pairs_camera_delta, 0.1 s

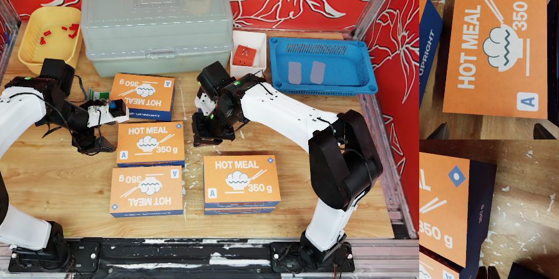R -30 8 860, -46 46 76, 87 6 49, 0. L -249 -10 848, 49 33 81, 15 88 -45, 70. Camera 852, 5 -47 -88

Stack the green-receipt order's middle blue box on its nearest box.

R: position x=-8 y=-22 z=+7 rotation rx=+3.5 ry=+3.5 rz=+4.0 | L: position x=-7 y=+8 z=+0 rotation rx=-1.0 ry=+2.3 rz=+2.5 grip=+1
